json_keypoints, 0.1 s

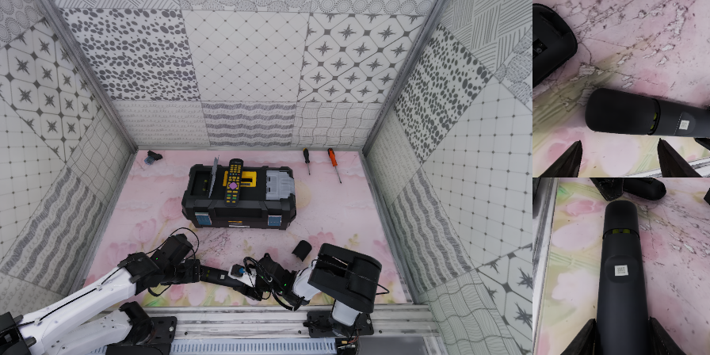R 135 15 15, 20 79 -58, 97 -24 1, 46. L 153 171 61, 24 -23 -94, 1 -97 24, 65. Camera -86 -51 896, 60 -4 -80, -3 -100 2
{"right": {"points": [111.3, -80.1, 84.0, 102.9, 22.8, 14.5, 167.1, 7.0, 14.8]}, "left": {"points": [124.7, 198.4, 174.7, 153.4, 129.7, 71.5, 152.5, 212.2, 51.2]}}

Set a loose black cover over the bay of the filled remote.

{"right": {"points": [114.2, -82.5, 84.1, 100.7, 17.5, 14.4, 150.0, 12.1, 14.9]}, "left": {"points": [130.6, 210.8, 178.7, 155.0, 122.9, 89.7, 177.8, 200.7, 60.8]}}
